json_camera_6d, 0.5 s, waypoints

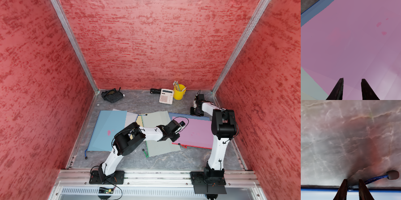R 369 119 1061, 4 35 94, 99 10 -8, 15. L 195 250 934, 55 21 81, 53 66 -54, 26. Camera 904, 1 -64 -77
{"right": {"position": [0.369, 0.119, 1.061], "rotation": [0.122, -0.933, 0.339, 0.992, 0.102, -0.076], "gripper": 0.015}, "left": {"position": [0.195, 0.250, 0.934], "rotation": [0.645, -0.722, -0.252, 0.528, 0.659, -0.536], "gripper": 0.026}}

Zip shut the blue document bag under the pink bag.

{"right": {"position": [0.369, 0.116, 1.063], "rotation": [0.122, -0.936, 0.331, 0.992, 0.103, -0.075], "gripper": 0.000}, "left": {"position": [0.195, 0.250, 0.934], "rotation": [0.645, -0.722, -0.252, 0.528, 0.659, -0.536], "gripper": 0.026}}
